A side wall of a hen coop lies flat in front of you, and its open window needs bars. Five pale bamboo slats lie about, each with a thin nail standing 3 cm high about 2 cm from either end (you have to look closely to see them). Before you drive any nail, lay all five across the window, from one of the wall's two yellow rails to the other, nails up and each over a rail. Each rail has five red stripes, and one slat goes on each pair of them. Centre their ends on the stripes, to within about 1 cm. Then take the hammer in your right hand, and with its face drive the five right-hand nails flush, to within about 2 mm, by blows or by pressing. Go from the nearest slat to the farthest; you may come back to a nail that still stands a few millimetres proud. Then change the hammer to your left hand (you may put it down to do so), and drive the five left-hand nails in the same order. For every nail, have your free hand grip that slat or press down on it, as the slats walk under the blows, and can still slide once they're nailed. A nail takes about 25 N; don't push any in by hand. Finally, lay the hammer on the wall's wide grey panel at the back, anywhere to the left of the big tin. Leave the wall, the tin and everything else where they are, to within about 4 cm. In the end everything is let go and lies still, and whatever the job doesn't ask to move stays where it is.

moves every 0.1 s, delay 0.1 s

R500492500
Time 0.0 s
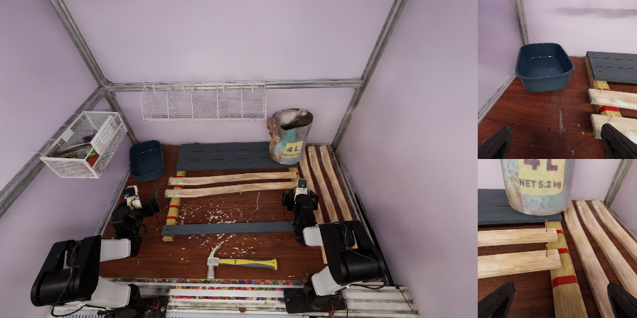C550 R559697372519537591598489483089 L390691365488524596599499513089

R500485500
R487479505497493496500
R475475512494487493500
R458483519489477487500
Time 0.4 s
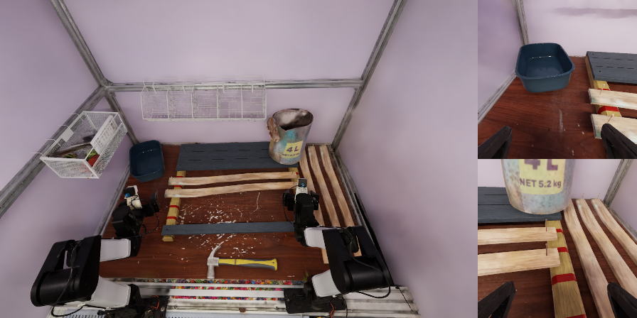C550 R558694372518539590598488485089 L390691365488524596599499513089

R447495520483471483500
R442505518480467480490
R441512517478465479490
R440516515478463479486
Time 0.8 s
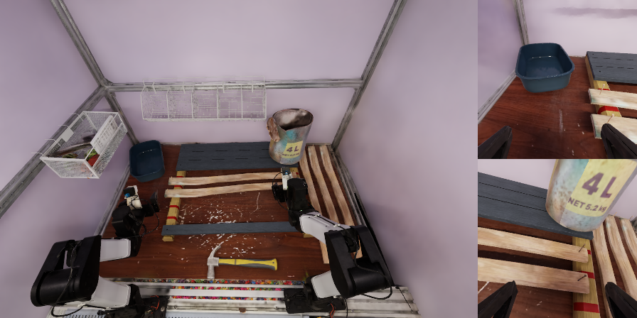C550 R540689381498550587594472518079 L390691365488524596599499513089

R440516513478462480491
R439514512480460482487
R439513510481459483491
R438513508482458485487
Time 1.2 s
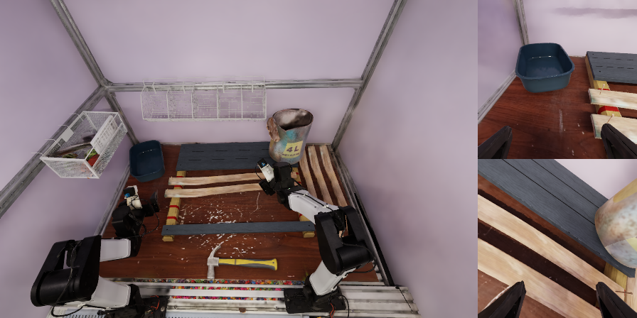C550 R524691388482565574578464551065 L390691365488524596599499513089

R438513507483457486492
R437513505484456488490
R438513504484456490494
R438513501484456492500
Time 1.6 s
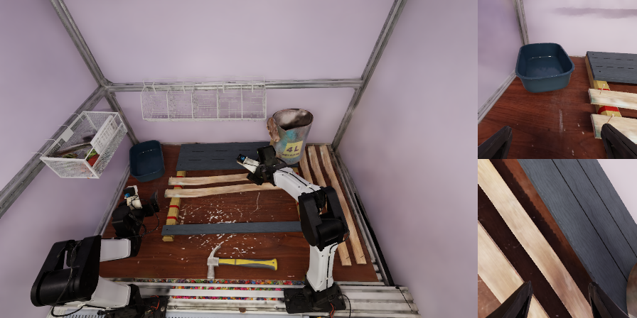C550 R502692398463577552542464583050 L390691365488524596599499513089

R439514499483455493500
R451521491484462495500
R465528484485469496500
R484533474486480496500
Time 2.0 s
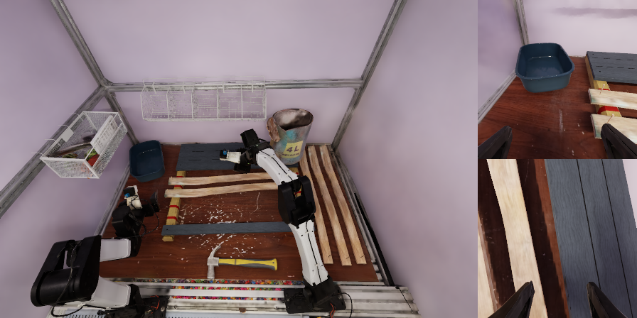C550 R486694405453582533510468594050 L390691365488524596599499513089

R493528477489488498500
R497518481492493499500
R496510487495495500500
R496507489495496501500
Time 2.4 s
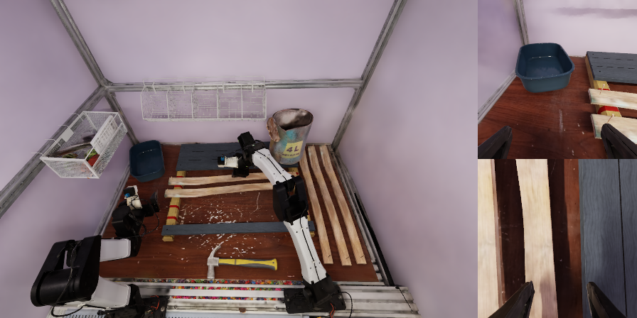C550 R484701401453586522499475597050 L390691365488524596599499513089

R496507489495497501500
R496507490495497501500
R496507490496497501500
R496507491496498501500
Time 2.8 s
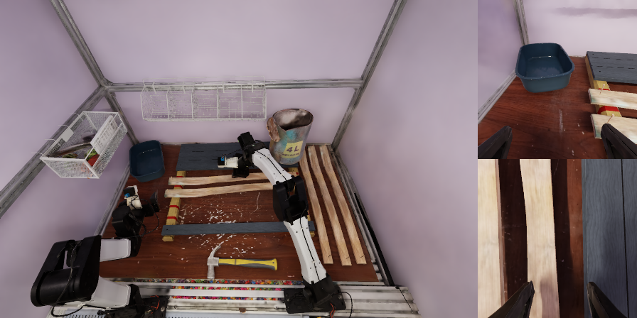C550 R484701400453586520498476597050 L390691365488524596599499513089

R497506494497498500500
R498504496
R499503499
R500499501
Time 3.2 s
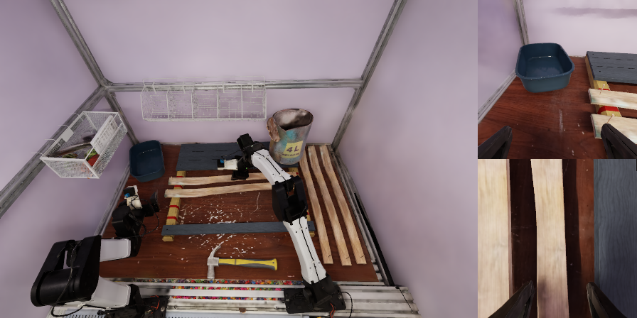C550 R484703398452586516496480598050 L390691365488524596599499513089

R499495503
R500495503
R499495503
R500497502
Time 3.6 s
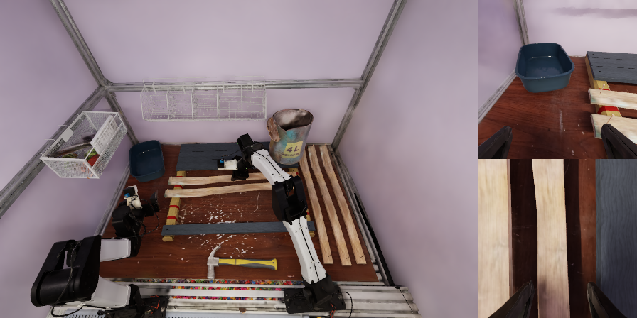C550 R483703398452586516496480598050 L390691365488524596599499513089

R500497502
R500498501
R500498501
R500498501
hold
R500506500
R499514498
R499520498
R500521497
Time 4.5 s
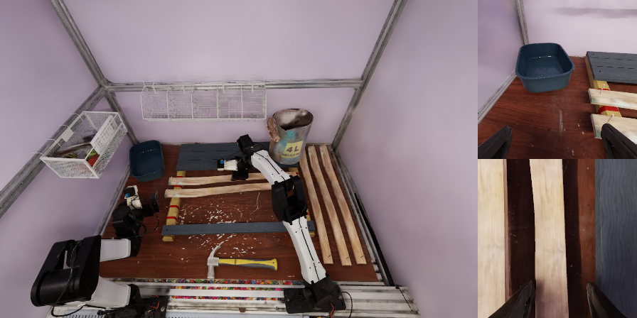C550 R483706398452586516496480598050 L390691365488524596599499513089

R499509501
R499504502
hold
hold
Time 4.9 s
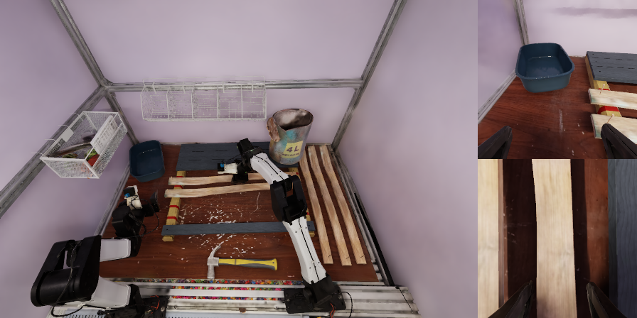C550 R483709398452586516496479598050 L390691365488524596599499513089

R501501498
R501501498
R501500498
R501498499
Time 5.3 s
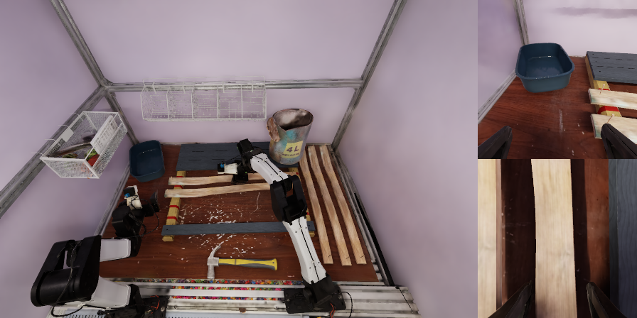C550 R483710398452586516496479598050 L390691365488524596599499513089

R501497499500500501460
R500497499500500501460
R500495500501500501465
R500496500501500501465
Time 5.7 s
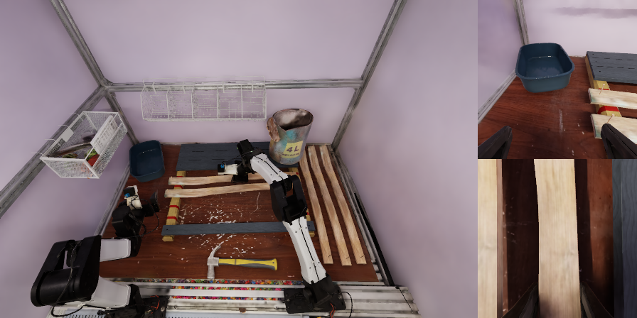C550 R483711397452586516496480598035 L390691365488524596599499513089

R500491500501500501465
R500487500
R500474500
R500462500
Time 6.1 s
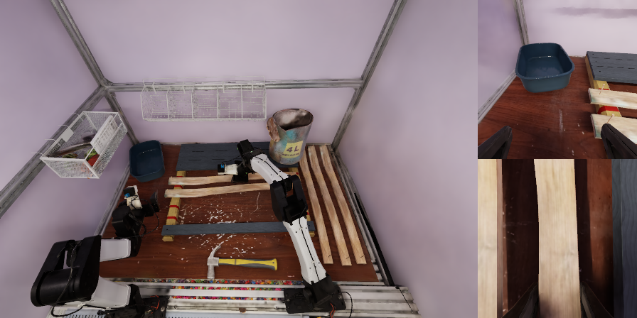C550 R483711397452586516496480598035 L390691365488524596599499513089

R508458508501501501490
R515460518502502501490
R517482517
R519507513498502500490
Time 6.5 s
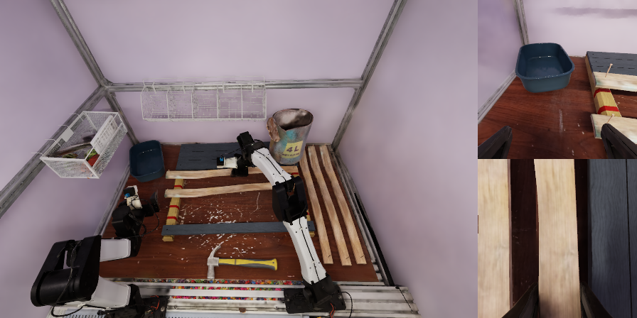C550 R484694401450584521497474597035 L390691365488524596599499513089

R515531504494501498490
R508535500494500498490
R502528499496499499490
R501519501
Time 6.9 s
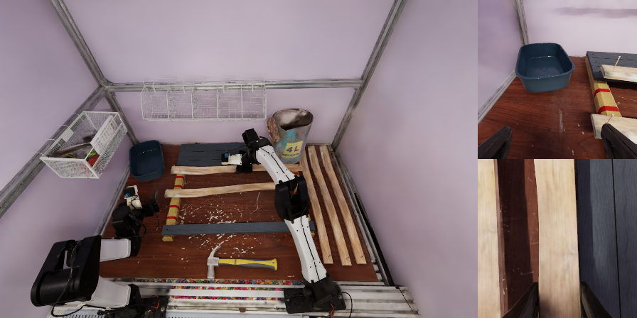C550 R488699402452586519499478598035 L390691365488524596599499513089

R499512504
R499509506
R499509505
R499509504
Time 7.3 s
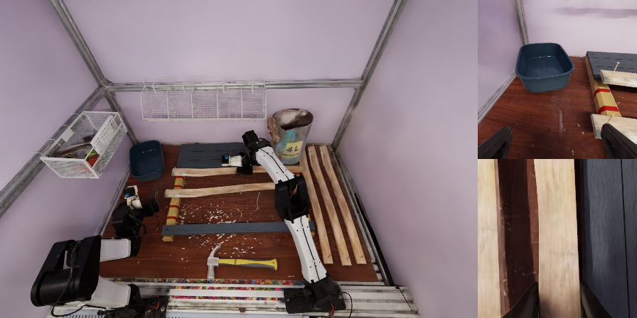C550 R489701402453586518499479598035 L390691365488524596599499513089

R499507503
R498502502
R498497502
R498493502
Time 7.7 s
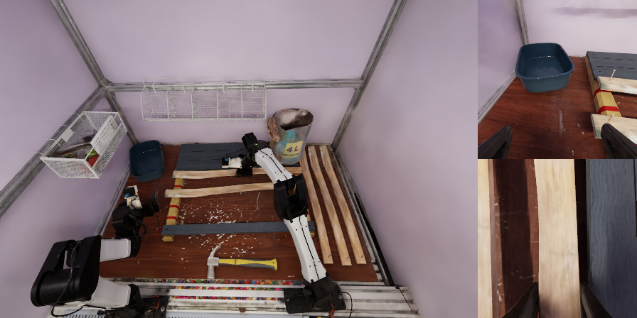C550 R488705402453587516498480598035 L390691365488524596599499513089

R499494501
R500496500
R500498499
hold
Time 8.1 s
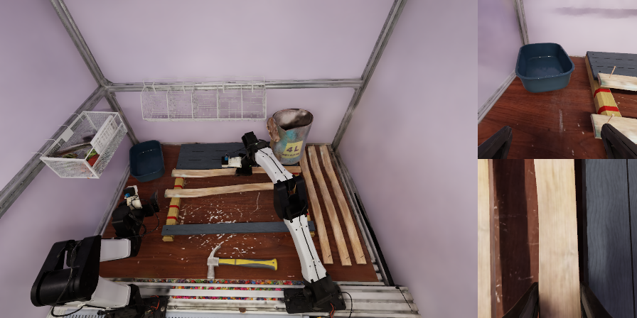C550 R488704402452586517498479598035 L390691365488524596599499513089

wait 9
R501497500
R500497501
R500497500
R501506501500501500490
R502515502499501499490
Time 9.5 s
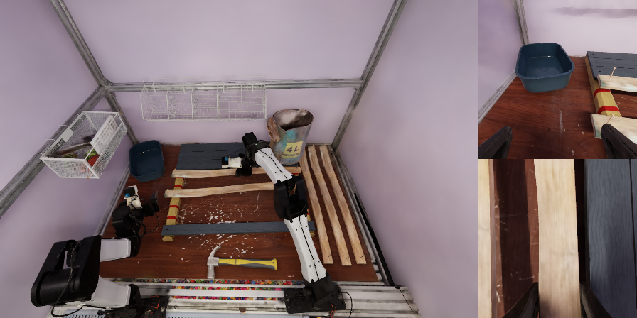C550 R488704402452586517498480598035 L390691365488524596599499513089

R501520502
R500522503
R500521502
R501516501
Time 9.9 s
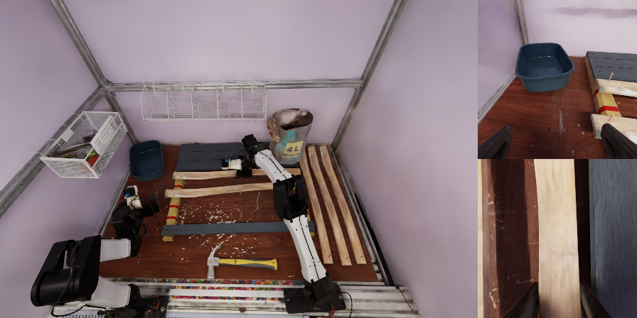C550 R488708402452586516498480598035 L390691365488524596599499513089

R500509503
R500507503
R501507502 L500492500
R501508501 L500484500
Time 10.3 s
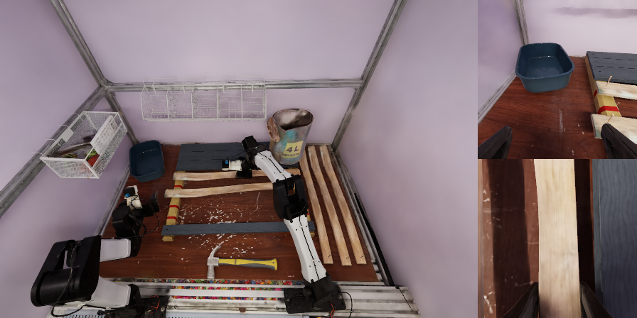C550 R488709402452586517498480598035 L390691365488524596599499513089

R501507501499501499515 L516481504497507503500
R501507501499501499515 L531481509494514507500
R501506500499501499514 L550492514488523511500
R502505499 L564504514484530514500
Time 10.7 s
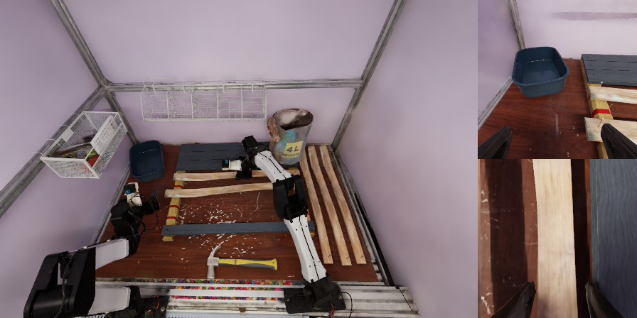C550 R488709403452586518498479598048 L394685366493526596600502507089

R501500498 L570513513481533516492
R501494497 L571516511481535516492
R500479495497500498500 L571519511482536516489
R500466493496500498500 L571521509482537516493
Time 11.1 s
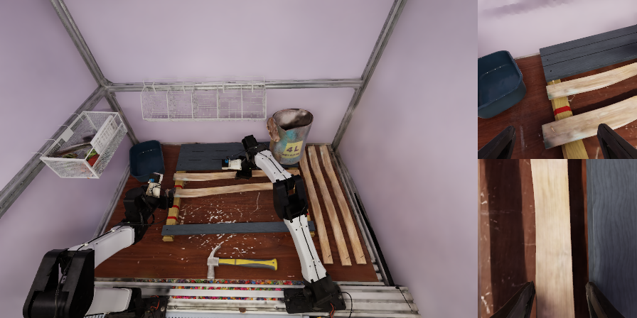C550 R488707403452585518498478598049 L416685373519539590595515473080

R508463490495503498500 L572520507484538515490
R518472484492506497500 L572518506485539514494
R538488476489513497500 L572517505487540512490
R553482477492519498500 L572517504487540511493
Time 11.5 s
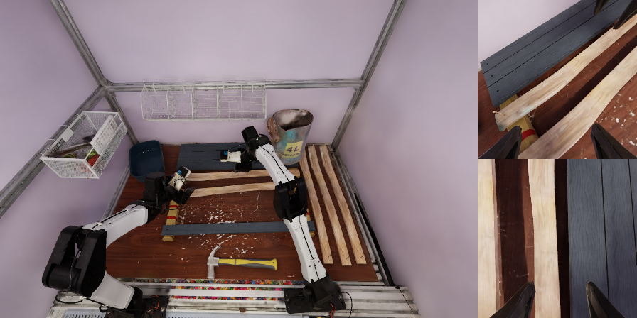C550 R489697402452586518501480598049 L442690379545557569573521435066

R573474483498527500500 L573516502488541509492
R580466496505532502500 L573515500488541508500
R584475498506534502500 L573515498489542506500
R582485496504534501500 L572516496488542505500
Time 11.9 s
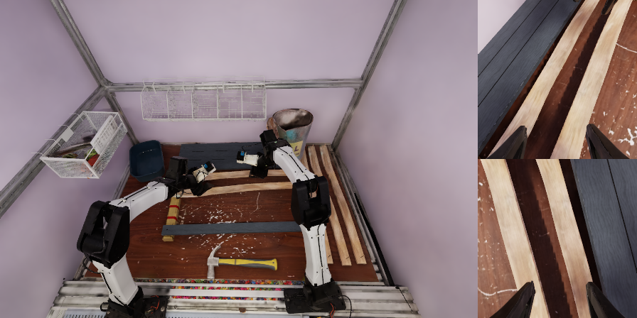C550 R510692394456587524525486596049 L463692384560565547545521413058

R581497491501533501500 L557523491489536504500
R580502486499532500500 L543529486489529504500
R581505482498532500500 L521531481490519503500
R581505480497532500500 L510528483492512501500
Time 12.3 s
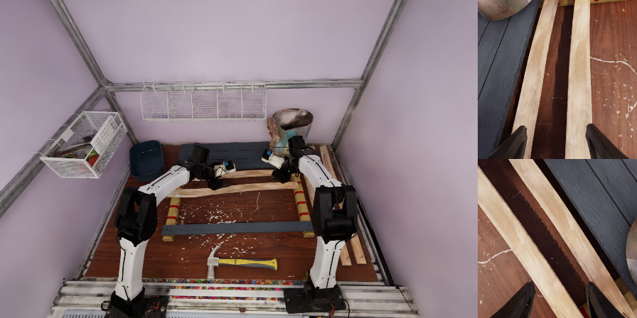C550 R536692390465587536556489582049 L481697387568570522514517402058

R579507481497533501505 L503517486494507500500
R577510482497533502505 L503508490496505499500
R574514485498535502500 L503508491496504499500
R572515488499537503500 L503507491496503499500
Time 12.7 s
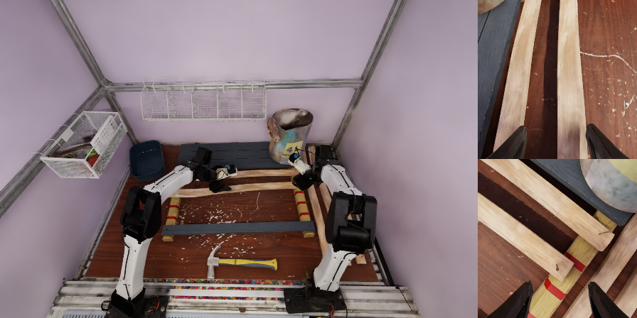C550 R561696383476588542581494559053 L482701385568572517508515402058

R571515492500540503500 L502507492495503499500
R571514495501542503500 L502508492495503499500
R562517497501537502500 L502507493496502499500
R553523498500533501500 L502505495497501499500
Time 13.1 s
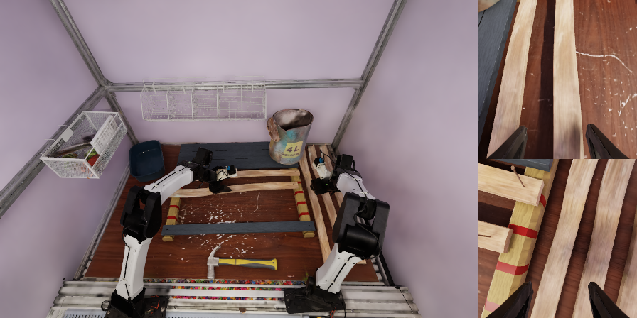C550 R586701380492587548598499518053 L483703384568572513506512401058

R533528499499521501500 L501501498
R518532499497513500500
R509524498497507500500
R506515498498504499500
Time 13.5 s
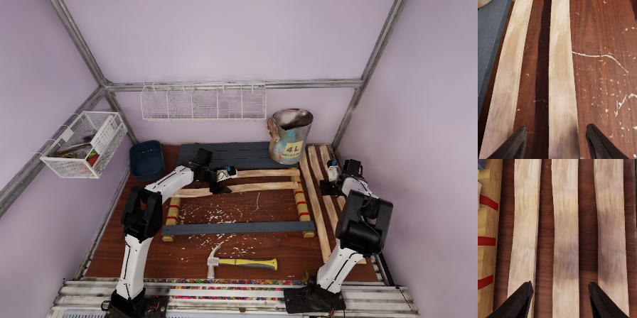C550 R593706381498587549600501503053 L483703383569571512506511401058

R505509498499503498500
R504509496498503498500
R504510495497502499500
R504509495497502499500
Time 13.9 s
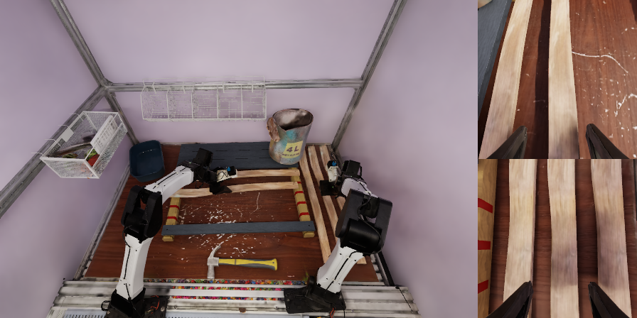C550 R594707381499586550600501501053 L483703383569571512506511401058

R503508496497502499500
R502508496
R501506497
R500503498
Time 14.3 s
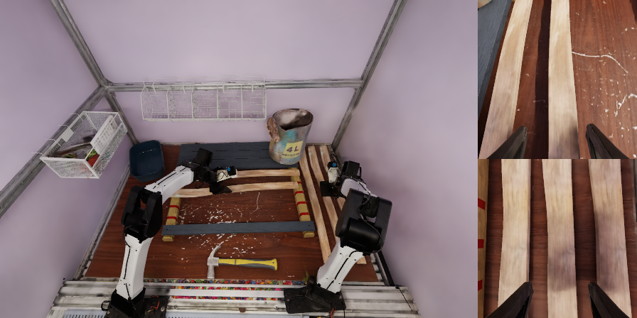C550 R594709380501587549600500500053 L483703383569571512506511401058

hold
hold
hold
L500508498500501501500
L501515497
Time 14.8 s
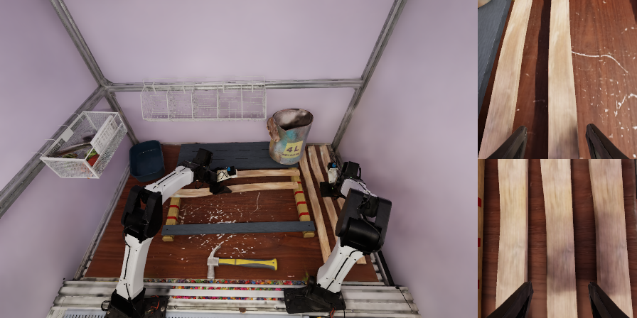C550 R595710380501588548600499499053 L483703383569571512506511401058

L501520498
L502521500
L503514502
L503506503
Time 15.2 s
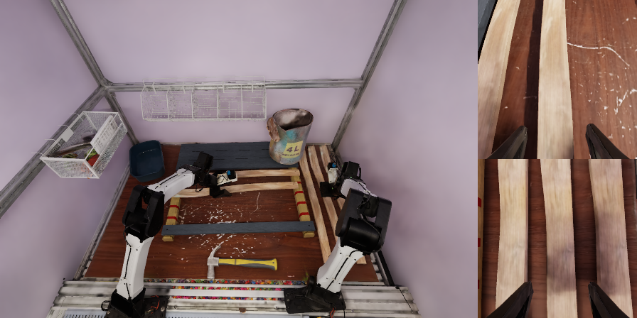C550 R595710380501588548600499499053 L482710381568572510506508400058

L503499504503501500500
L503498504503501500500
L503498503
L503498503
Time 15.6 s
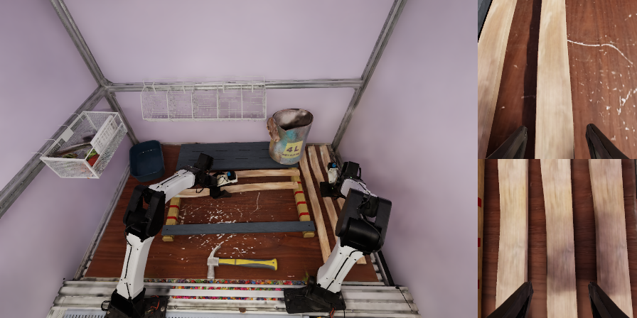C550 R595710380501588548600499499053 L482710381569572510505509401058

L503498503
L502498503
L501498503502500500460
L500497504502500500460
L500497504502499500461
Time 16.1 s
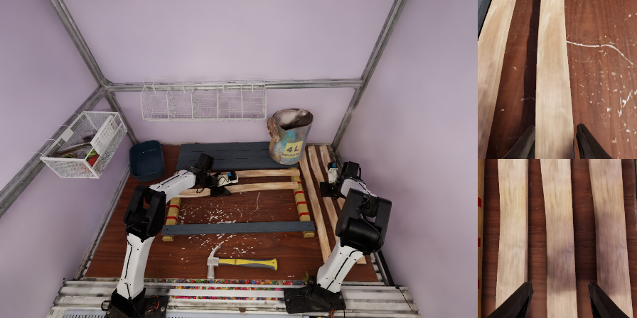C550 R595710380501588548600499499053 L483710382569572510505510401037

L500498502501499500465
L500493502501499500466
L500488502501499500466
L500475502
L499463501
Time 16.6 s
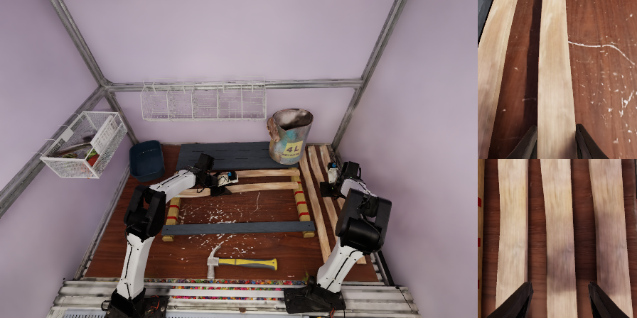C550 R595710380501588548600499499053 L483710382568572511505510401035

L509461511500502499490
L518462520500504499490
L520478520500504498490
L515505507496504500490
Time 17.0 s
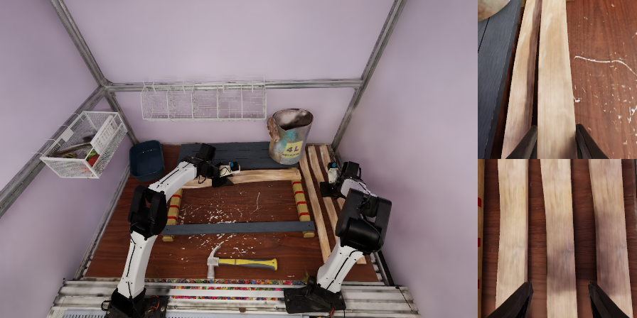C550 R595710380501588548600499499053 L487698390569571515504516401035

L505522491492503502490
L502521490492503501490
L500507492496502499490
L501495496
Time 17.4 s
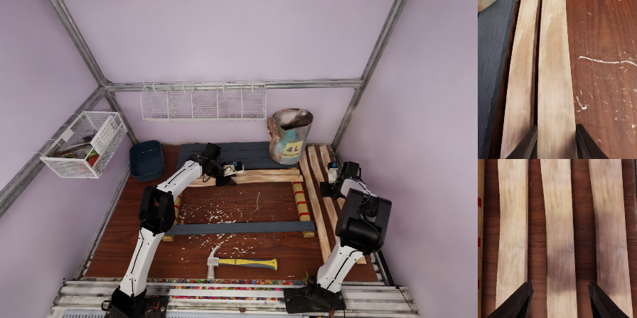C550 R595710380501588548600499499053 L489705391567573510502512401035

L502491497500501497490
L501491497500501497490
L501491497500501497490
L502491497500501497490
L502491497500501497490
L502489498500501497490
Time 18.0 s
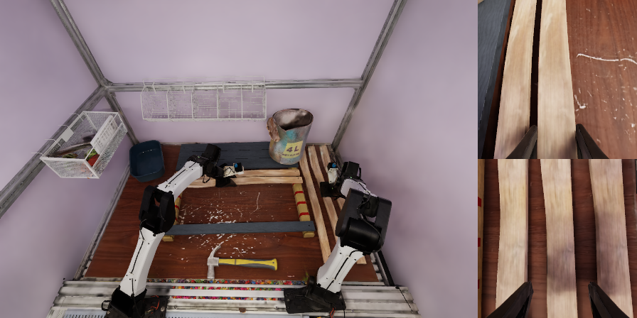C550 R595710380501588548600500499053 L489706390567574509501511401035

L502488499
L501488500
L501489500
L501490501
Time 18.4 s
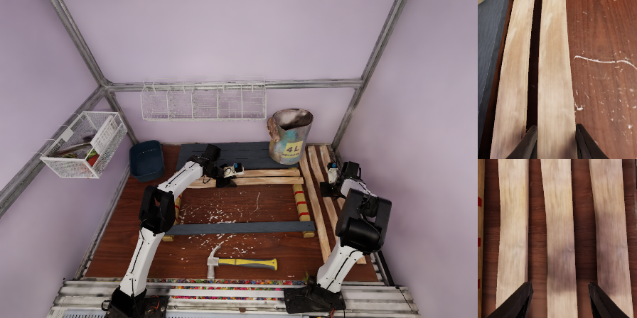C550 R595710380501588548600500499053 L489706389568573507501510400035

L500491501
L500493501
L500495501
hold
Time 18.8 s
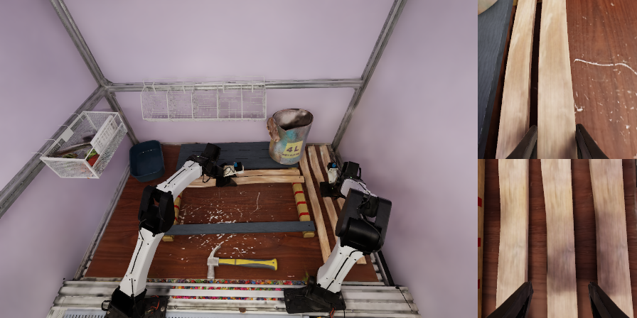C550 R595710380501588548600500499053 L490704390569572508501511401035

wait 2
R501509501 L500508501
R501517501 L499517501501499501490
R501524502 L499523501
R502528502 L499529500
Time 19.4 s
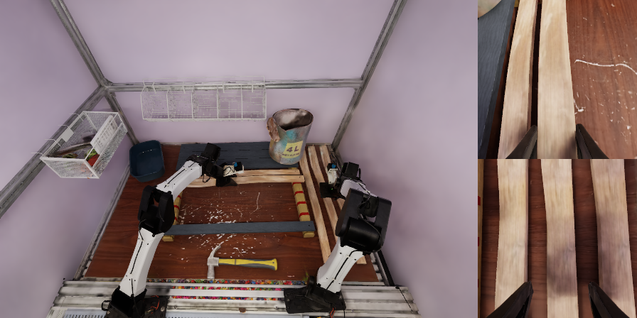C550 R594712380500588548600500499053 L490706389569572508501511401035

R502521503 L499521502
R502511505 L500515504
R503503506 L499512503
R503502505 L499513502
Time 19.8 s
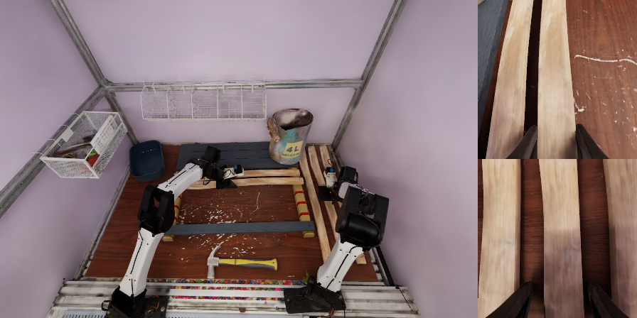C550 R594717379500588547600500499053 L490708390570571509501512401035

R502503504 L498513501
R502503503 L498513500
R502504502 L498513500499499502514
R501503501 L498511500499499502510
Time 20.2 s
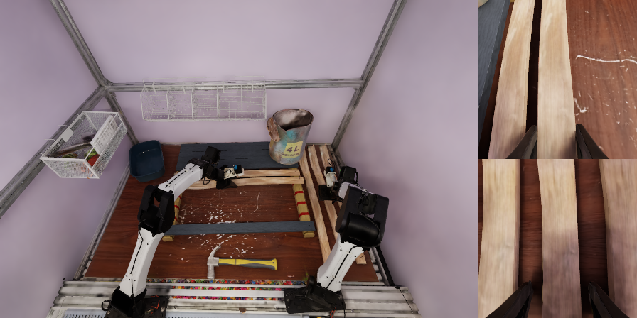C550 R595717380501588548600500499053 L490708390570571510501513401035

R501501501500500500460 L498507501500499501509
R501500500500500500460 L497507499
R501500500500500500464 L497501498
R500499500500500500465 L498494498498500502500
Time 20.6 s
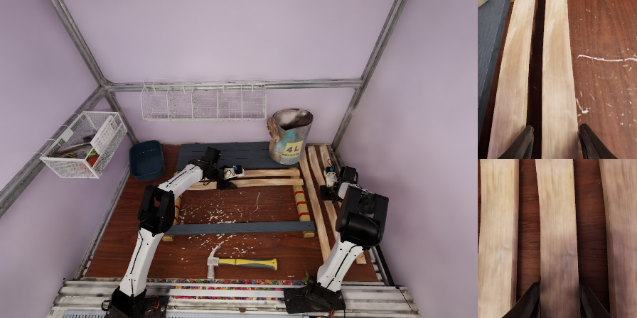C550 R595717380501588548600500499035 L490709390570571511501514401045

R500493500500499500465 L499477498498500502500
R500486500500500500465 L500461499498500502500
R500471501 L494454495497495503491
R500456502 L487456489495491503491
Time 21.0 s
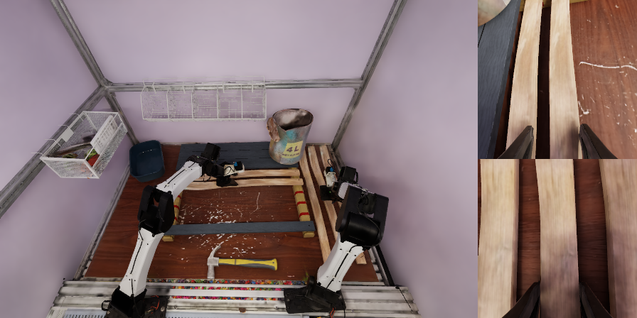C550 R595717380500588548600500499035 L491698393571569513502517401041

R500442500 L471466478490482505484
R500431498 L460467474489474506488
R501428488504498498490 L449469473490465506483
R501432477504498497490 L444468478493460505489
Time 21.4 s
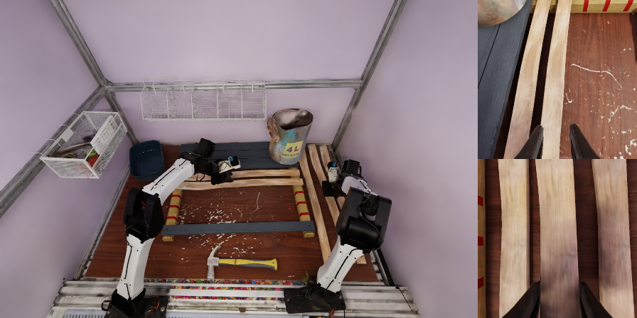C550 R594705380499589546600502499035 L482688382564575518519507402020

R501442457503497498490 L437470481494456504487
R500451444502495498490 L434473484495454504492
R498462425502493499490 L432476482495453503491
R495470415501491499490 L431478480495453502500
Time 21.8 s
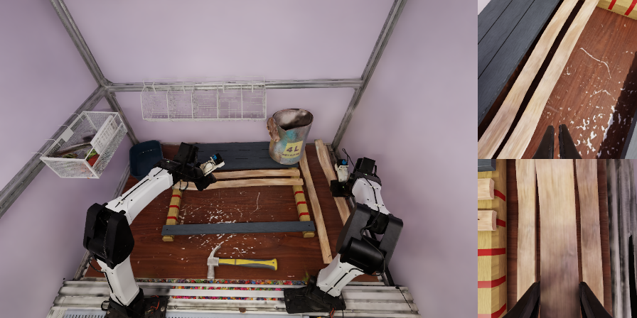C550 R597692368500588547600501499035 L465679374552578535552504415002

R488475414501488499490 L430479477495454502500
R481477420502484499490 L429480475495455502500
R462482437502477499490 L445489480494465502500
R447488449502471500490 L461499486494475503500
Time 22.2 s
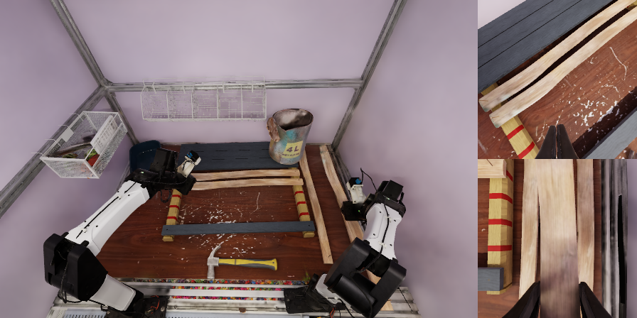C550 R597686340499589547600500503035 L446668366535577553582502443000

R427494468501465501490 L477509493494485503500
R416497479501461502490 L485514495493491504500
R410498494502460502490 L488512496494494504500
R411498501502462502490 L490509497496496504500
